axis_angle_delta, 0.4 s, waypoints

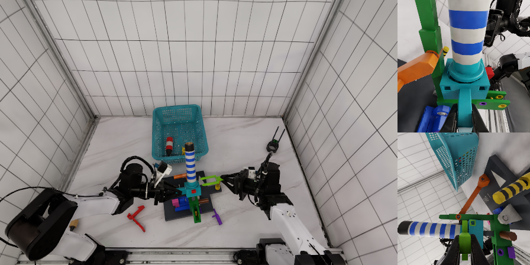R 255 -161 160, 46 82 -34, -48 -9 -87, 11. L 214 17 135, 5 -97 -25, -80 -18 57, 14. Camera -123 -60 886, 65 0 -76, 0 -100 0

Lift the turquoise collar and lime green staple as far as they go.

right position: 0.0 0.0 0.0; gripper: 0.0
left position: 0.4 0.2 1.2; rotation: -0.59 -0.76 -0.27 1.4; gripper: 0.0
